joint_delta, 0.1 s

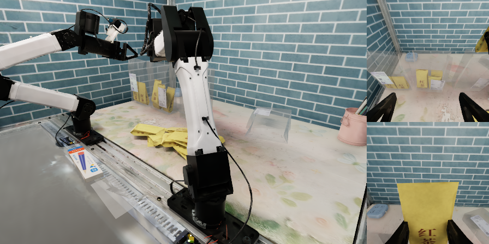R joints 61 119 99 19 59 0, 396 114 314, 100 3 -2, 3 -100 2, 49. L joints -3 26 41 -31 -3 -1, 235 301 291, 96 1 -27, 1 -100 0, 88. Camera -292 -502 377, 67 63 -39, 68 -73 0

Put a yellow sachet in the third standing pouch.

R500532503540536522489 L500500500500500500501
